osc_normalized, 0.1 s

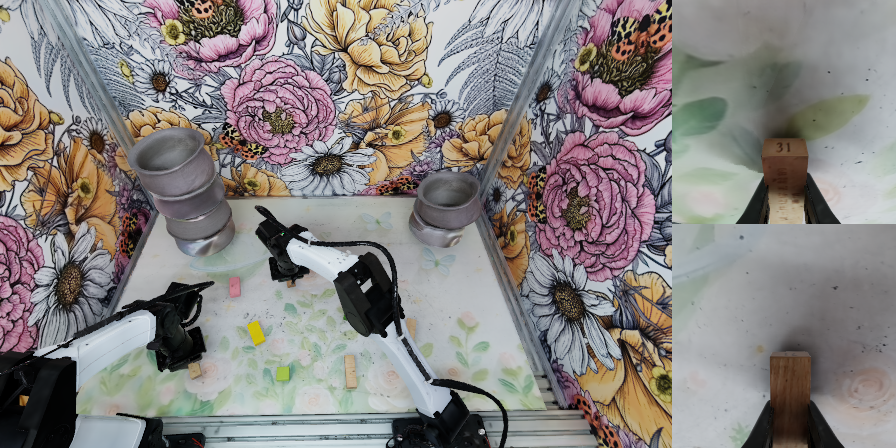R 422 33 27, 27 9 -96, 20 -98 -3, 24. L 190 264 21, 0 0 -100, 40 -92 0, 24. Camera -121 -67 862, 66 -4 -75, -6 -100 0

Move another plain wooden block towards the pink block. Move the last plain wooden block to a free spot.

[-0.002, -0.001, 0.001, 0.000, 0.000, 0.000, 0.75, -0.002, 0.002, -0.001, 0.000, 0.000, 0.000, 0.74]
